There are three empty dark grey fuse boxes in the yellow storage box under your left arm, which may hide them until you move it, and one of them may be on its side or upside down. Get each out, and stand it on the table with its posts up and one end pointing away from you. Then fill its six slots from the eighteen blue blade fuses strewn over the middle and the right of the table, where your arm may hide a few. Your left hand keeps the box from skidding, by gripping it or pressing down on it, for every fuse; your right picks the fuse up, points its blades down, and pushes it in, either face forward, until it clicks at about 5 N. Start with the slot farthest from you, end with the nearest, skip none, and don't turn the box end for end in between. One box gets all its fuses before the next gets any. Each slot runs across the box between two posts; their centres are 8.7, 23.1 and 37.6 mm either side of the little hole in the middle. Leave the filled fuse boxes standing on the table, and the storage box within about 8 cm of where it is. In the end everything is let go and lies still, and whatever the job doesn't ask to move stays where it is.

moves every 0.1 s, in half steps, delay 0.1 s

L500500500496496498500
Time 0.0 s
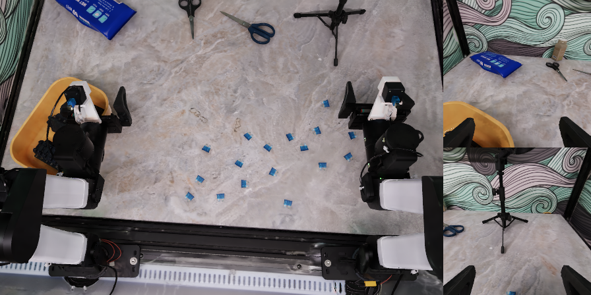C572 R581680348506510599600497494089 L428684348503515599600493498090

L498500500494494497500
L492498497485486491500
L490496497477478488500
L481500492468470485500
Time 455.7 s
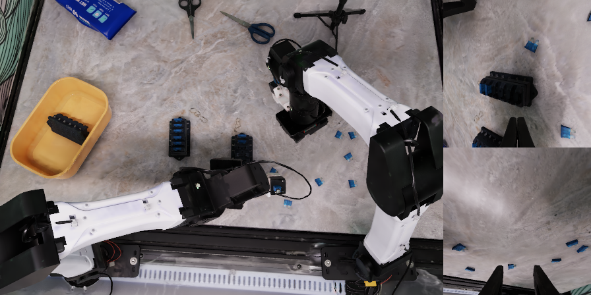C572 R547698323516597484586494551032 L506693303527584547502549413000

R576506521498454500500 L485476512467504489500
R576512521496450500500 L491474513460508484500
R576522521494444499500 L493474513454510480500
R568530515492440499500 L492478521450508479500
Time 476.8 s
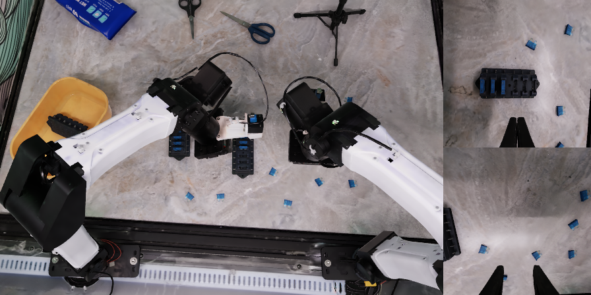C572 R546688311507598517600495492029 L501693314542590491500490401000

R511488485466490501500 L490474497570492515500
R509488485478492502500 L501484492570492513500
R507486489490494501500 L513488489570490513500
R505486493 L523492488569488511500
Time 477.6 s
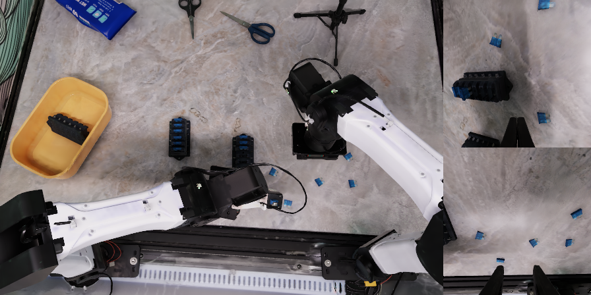C572 R546688309505600498600495496029 L505697295524590536486540409000

R504490504 L512498535533482493500
R504492504 L512498541525482489500
R504492504 L514500539521486488500
R502494504 L512500537517488488500
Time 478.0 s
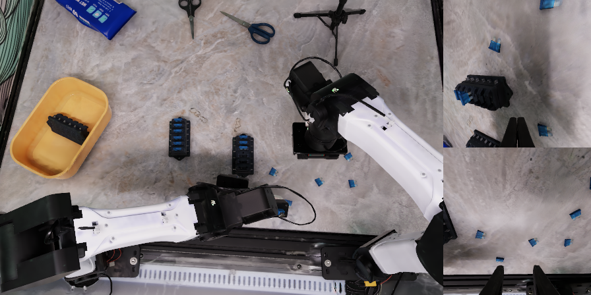C572 R547688309505600498600495497029 L507701295520586546486549414000

R502496502 L512496535515490488500
L511494533515490488500
L509492531513490489500
L507492533513490489500
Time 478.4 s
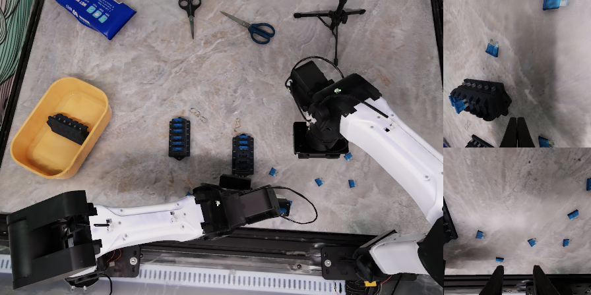C572 R547687310505600499600495497029 L508704296520586547487550415000

L506494536513490491500
L503492532513492491500
L501490530513492491500
L501486528513492491500
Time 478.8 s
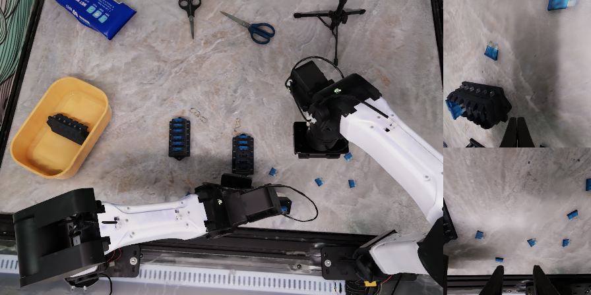C572 R547687310505600500600495497029 L509706297520585548488551415000

L503484530513492491500
L503482530513492493500
L501482528511492493500
L501482528511492493500
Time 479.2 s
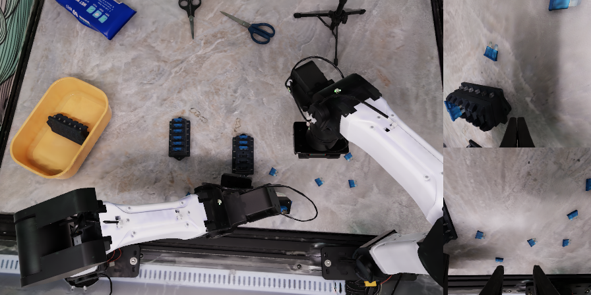C572 R547687310505600500600495497029 L509706297521585548489551415000

L501480528511492493500
L500482522511494493500
L501484514507496493500
L501488506506498495500
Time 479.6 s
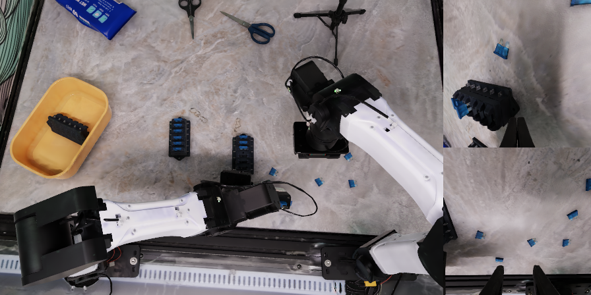C572 R547687310505600500600495497029 L509705300520583552491554416000

L502488504
L502488502
L502492500
L500496498
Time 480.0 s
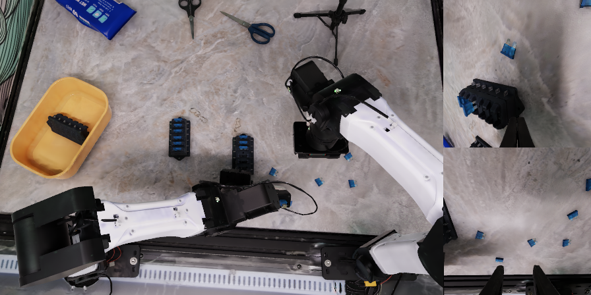C572 R547687310505600500600495497029 L509704301521582554493556417000

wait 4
R486500501 L502502502
R472500505 L503502506502498498500
R447504511 L505502510
R423508518 L505502514504498498500
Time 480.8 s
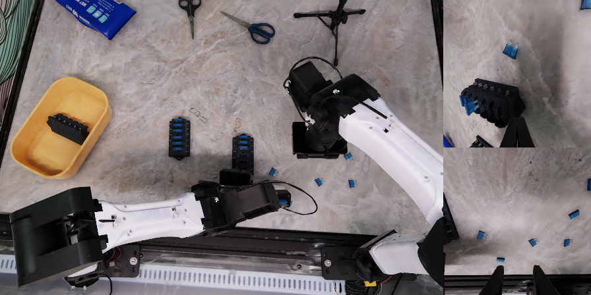C572 R545687310505600500600495497029 L509703301522581554493556418000

R418512520 L503504514506496497500
R416518520 L503506514506496499500
R414520523498506500500 L503510510
R410522523498506500500 L503512510
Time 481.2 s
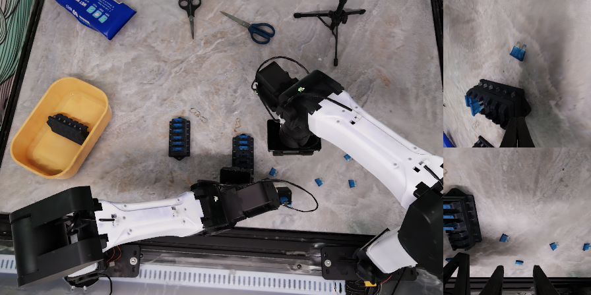C572 R533688312505600500600495499029 L510703303523580556496558419000

R433520517498506500500 L501514508
R435524516498506500500 L499518508
R429526517498506500500 L499522506
R428528519 L498524504501498506500
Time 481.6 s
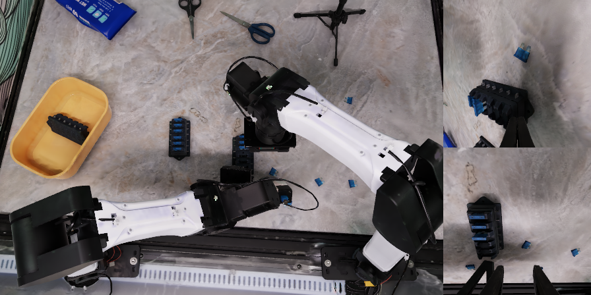C572 R522690315505600501600495498029 L510702303524579557497559419000

R439532514 L496528502499500508500
R457532510496504498500 L494530503499500510500
R471530509 L494530501499500510500
R477530508 L494530501499500510500
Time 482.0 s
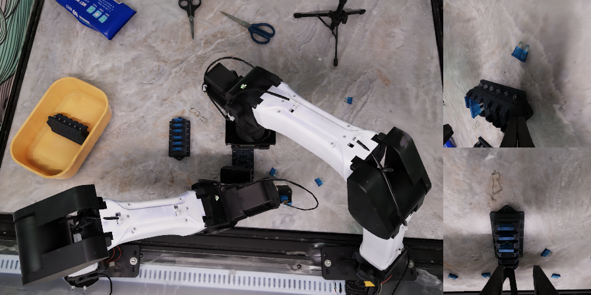C572 R514694317505600501600495497029 L510704304522579557496559419000

R482526504 L494530501499500510500
R484522504 L496528500499500508500
R486518501 L496526500499500508500
R488516501 L498522500499500506500
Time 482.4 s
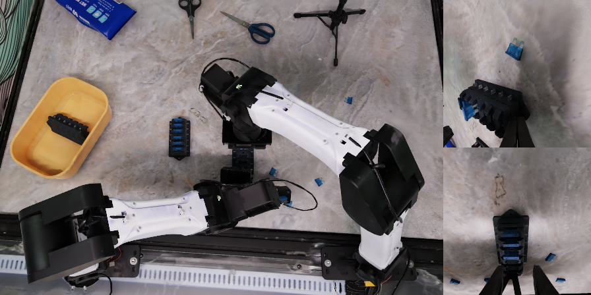C572 R512695318505600501600495496029 L509706304520580557495558419000

R490514501 L498518500
R490514499 L498516500
R490516499 L498518500
R492514499 L498518500
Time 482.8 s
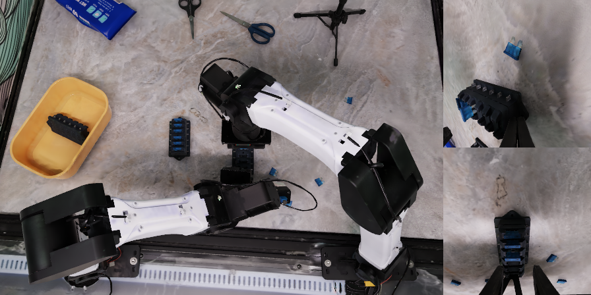C572 R512696318505600501600495496029 L509706303520580556495558419000

R494508499 L494522497497500508500
R496500500 L489522493495502509500
R498498500 L489518491495502509500
L485524487491502511500
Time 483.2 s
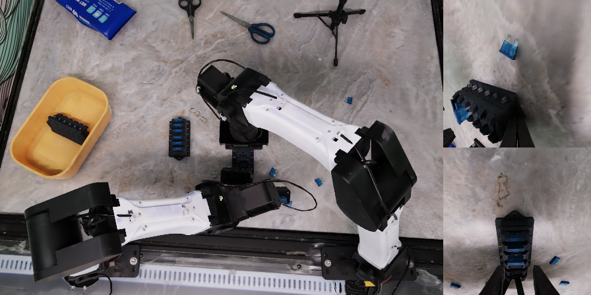C572 R511697318505600500600495496029 L509708304519580557494558419000

L481528486491502513500
L476532482489502513500
L474534480487502515500
L472538479486504517500
L467542475486504517500
L467544475484504518500
L467544475486504519500
L468542477486504519500
L468542477486504519500
L467542475486504519500
L468542477486504519500
L468542477486504519500
L468542477486504519500
L467542475486504519500
R500500498498500500481 L467542475486504519500
R498502498498500500481 L468542477486504519500
R498504498498500500487 L468542477486504519500
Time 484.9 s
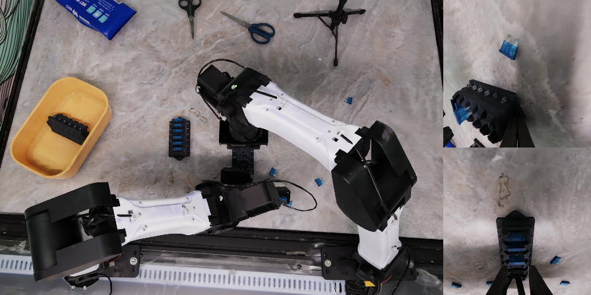C572 R511697318505600500600495496016 L509708304519580557494558419000

R498506498 L468542477486504519500
R498508498 L468542477486504519500
R498512498498500498500 L468542477486504519500
R500514498 L468542477486504519500
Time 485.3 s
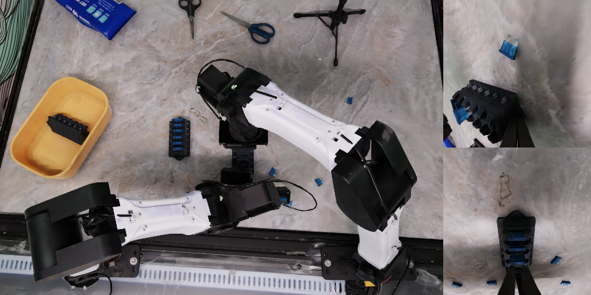C572 R511697318505600499600495496006 L509708304519580557494558419000

R500514496496500496500 L468542477486504519500
R501522494494500497500 L468542477486504519500
R503526492493500495500 L468542477486504519500
R511544485489500491500 L468542477486504519500
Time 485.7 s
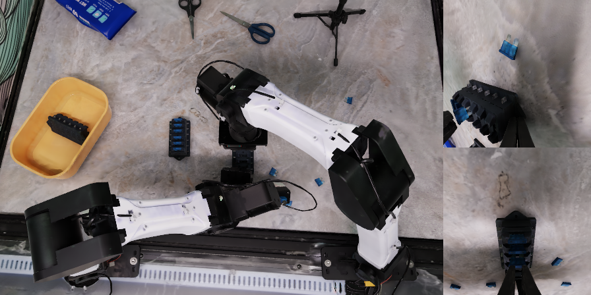C572 R511699318506600498600494496006 L509708304519580557494558419000

R516556480487500487500 L468542477486504519500
R520564478484500485500 L467542475486504519500
R524574474482500482500 L467542475486504519500
R527582469480500480500 L468542477486504519500
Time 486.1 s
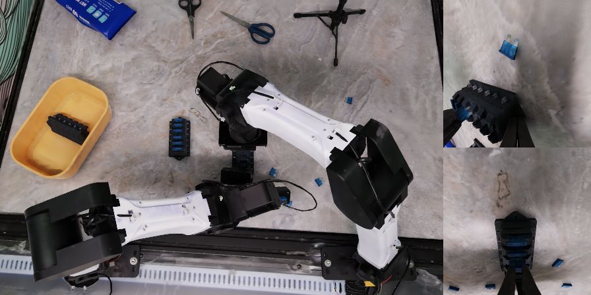C572 R511700318506600498600494496006 L509708304519580557494558419000

R531590467478500478500 L468542477486504519500
R533594465476500478500 L468542477486504519500
R534598462476500476500 L467542475486504519500
R534598462476498476500 L468542477486504519500
R538602460474500476500 L468542477486504519500
R540606458473500474500 L468542477486504519500
R542610454471498473500 L468542477486504519500
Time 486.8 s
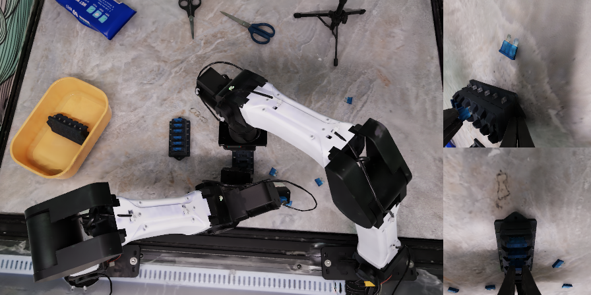C572 R511700318506600498600494496006 L509708304519580557494558419000

R544610453471498473500 L468542477486504519500
R500500500500500500500 L467542475486504519500
R500500500 L468542477486504519500
R502502498 L468542477486504519500
R502504498 L468542477486504519500
R502504498 L468542477486504519500
R498492502502500502500 L467542475486504519500
R495480507504500504500 L468542477486504519500
R506456499505500506500 L468542477486504519500
R518432494505500506500 L468542477486504517500
R545428484502498502500 L476526482489502513500
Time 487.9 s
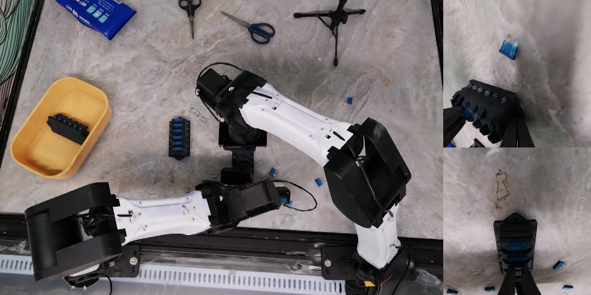C572 R511700318506600498600494496005 L509708304519580557494559419000

R570434473498494498500 L483510486493502507500
R579454470493492495500 L489500489494502503500
R592476479489486493508 L495486494498502498500
R595490487488480497508 L502474498499502492500
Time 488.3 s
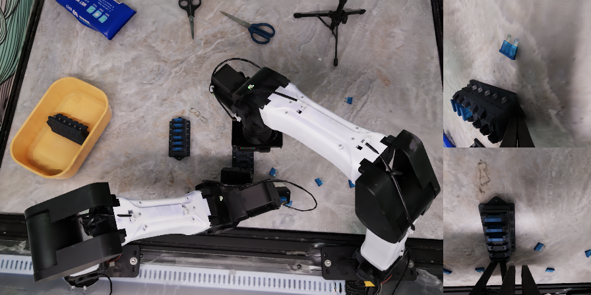C572 R519692314506600497600494497007 L509708304519580557494559419000

R600494490488476499505 L508460501503500488500
R570488493492478501500 L508462501503500488500
R562488498494474503511 L506464497503500488500
R568494499494470503511 L501468494503500488500
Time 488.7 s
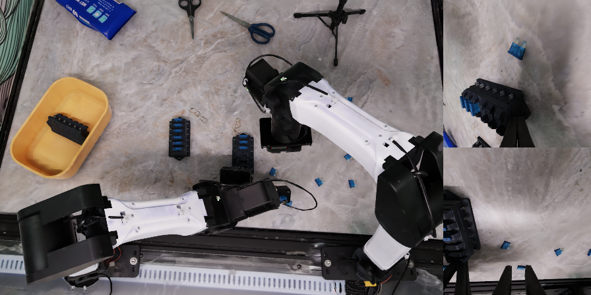C572 R533693314509599491600492503015 L509705304521579557496559420000

R586502498490468503506 L499468490503500488500
R567496503494476503500 L501470492503500488500
R563498508496474504510 L499462492502500484500
R567502507496470504510 L497452486502500482500
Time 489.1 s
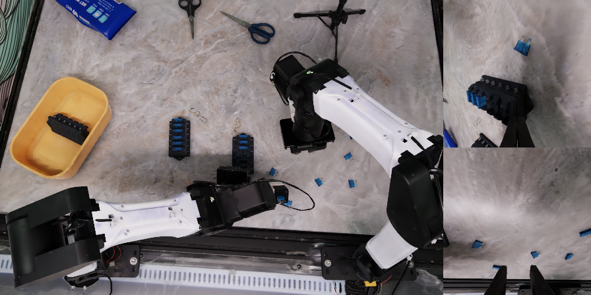C572 R544695314509599486599493513025 L508702303523578558497560420000

R583508504494468503505 L496444480504500480500
R567502507496476502500 L502452484502500482500
R563506510498470502500 L497462490495500486500
R567510511496466500500 L490470499487498489500
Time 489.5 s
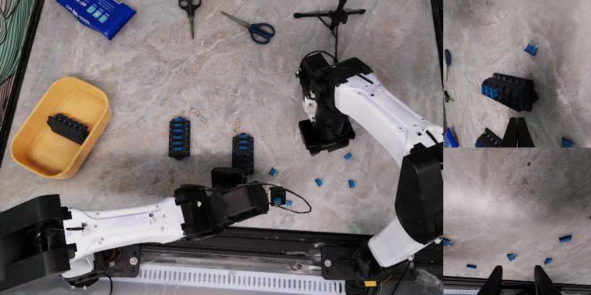C572 R555698314509598482597495522032 L508696302529575559502562421000

R579520510492462501500 L486468501481498490500
R588530511490460499500 L483466512469500487500
R583544510486454499500 L484468520456500484500
R557540504486460499500 L493472513464504485500
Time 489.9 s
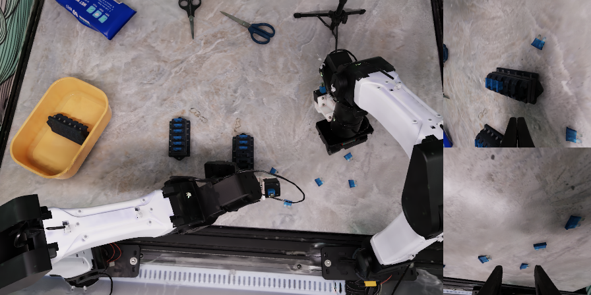C572 R566701316511597480594497535032 L504693305530579554506555416000

R537532504488466499500 L499476510458508484500
R522522504492470499500 L499480506452512485500
R516514500494478499500 L500478516446512481500
R514508499496486498500 L498484524442510480500
